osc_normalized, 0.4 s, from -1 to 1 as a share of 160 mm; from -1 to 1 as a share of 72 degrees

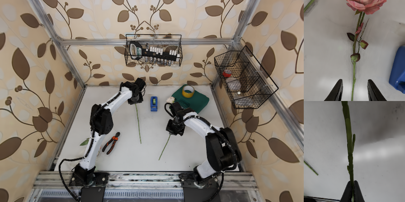R 253 -162 82, 6 26 -96, -35 -90 -26, 2. L 492 78 98, 37 9 -92, 25 -97 1, 36. Camera -139 -61 899, 62 2 -78, 1 -100 -2

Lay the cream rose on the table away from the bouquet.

[-0.033, -0.112, -0.298, 0.003, 0.004, 0.024, 1.00, 0.001, -0.001, 0.006, 0.004, 0.000, -0.005, 0.23]
